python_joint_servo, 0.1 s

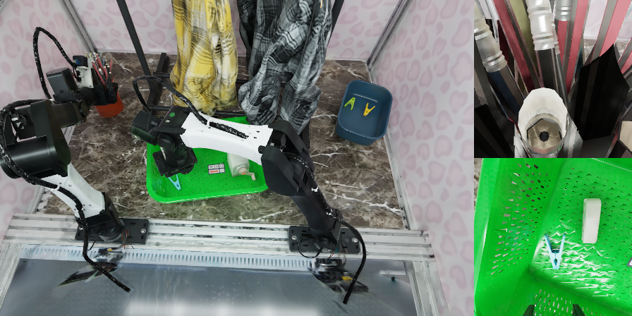R joints 69 123 111 -67 -2 41, 155 131 116, 1 17 -98, 49 -86 -14, 31. L joints 21 95 48 16 20 7, 446 415 129, 87 -3 -50, 1 -100 7, 92. Camera -188 -47 857, 47 0 -88, 4 -100 2
right.servo_j([1.211, 2.146, 1.932, -1.166, -0.033, 0.711])
right.gripper.move(0.031)
left.servo_j([0.361, 1.653, 0.833, 0.278, 0.348, 0.121])
left.gripper.move(0.092)

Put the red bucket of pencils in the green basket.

right.servo_j([1.208, 2.093, 1.914, -1.166, -0.030, 0.707])
right.gripper.move(0.032)
left.servo_j([0.370, 1.596, 0.881, 0.395, 0.395, 0.122])
left.gripper.move(0.052)
